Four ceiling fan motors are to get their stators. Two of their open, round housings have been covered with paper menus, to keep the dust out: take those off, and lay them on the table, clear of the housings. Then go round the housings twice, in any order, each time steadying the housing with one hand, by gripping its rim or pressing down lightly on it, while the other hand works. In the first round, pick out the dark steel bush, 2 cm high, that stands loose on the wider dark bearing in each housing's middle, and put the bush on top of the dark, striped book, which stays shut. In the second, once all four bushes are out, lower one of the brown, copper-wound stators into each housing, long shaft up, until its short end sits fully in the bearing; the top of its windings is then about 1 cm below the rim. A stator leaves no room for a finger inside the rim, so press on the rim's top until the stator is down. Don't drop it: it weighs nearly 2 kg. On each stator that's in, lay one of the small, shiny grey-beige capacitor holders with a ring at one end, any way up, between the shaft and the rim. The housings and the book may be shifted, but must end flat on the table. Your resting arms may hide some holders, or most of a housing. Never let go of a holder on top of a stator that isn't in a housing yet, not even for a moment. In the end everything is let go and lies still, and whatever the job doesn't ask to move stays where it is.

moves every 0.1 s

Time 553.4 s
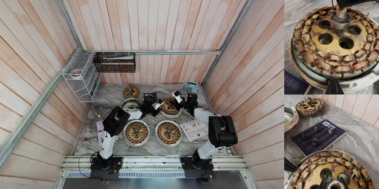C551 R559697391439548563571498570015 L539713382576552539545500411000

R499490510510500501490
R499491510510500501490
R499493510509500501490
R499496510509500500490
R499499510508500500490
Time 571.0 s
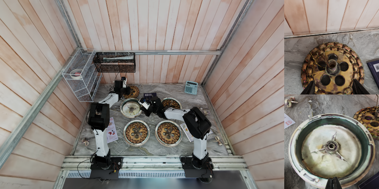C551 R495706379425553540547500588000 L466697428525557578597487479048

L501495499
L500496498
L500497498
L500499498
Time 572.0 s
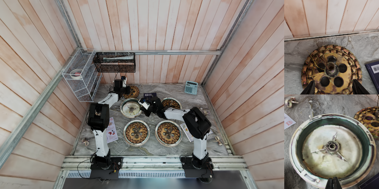C551 R495706379425553540547500588000 L466694428526555579597487478048

L500504499
L500504499
L499504499
L500504499
R502506499 L502512507
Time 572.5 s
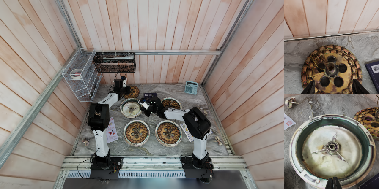C551 R495706379425553540547500588000 L466694428526555579597487478048

R502509500 L504519514500499501500
R501509500 L504521516
R501510501 L504523520
R501508501 L503520519
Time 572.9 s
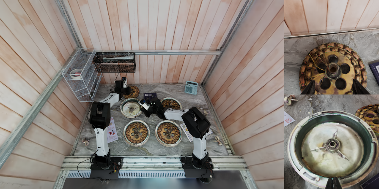C551 R495709378425553540547500588000 L466700431525557578597487478048

R501507501 L504513520
R501505501 L504509516
R500504501 L504508514
R500504501 L504509513
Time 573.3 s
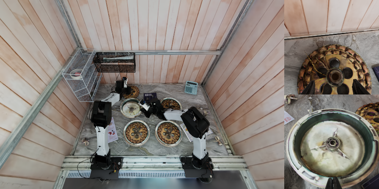C551 R495710378425553540547500588000 L467702433525557579597487479048

R500504501 L505511514
R501505501 L505513514
R501506501 L505513513
R501505501 L505512512
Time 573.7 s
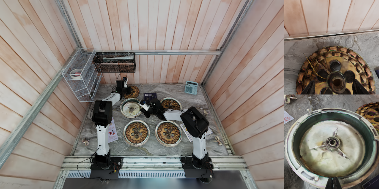C551 R495711378425553540547500588000 L467704435525557579597487479048

R501504500 L505509510
R501503500 L505506509
R501502501 L505506508
L505505508
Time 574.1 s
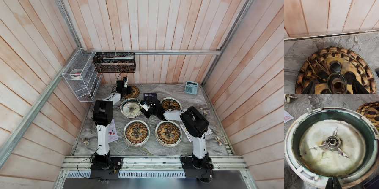C551 R495712378425553540547500588000 L467704436525556579597487479048

R501502501 L505506507
L504507507
L504507505
L502505503
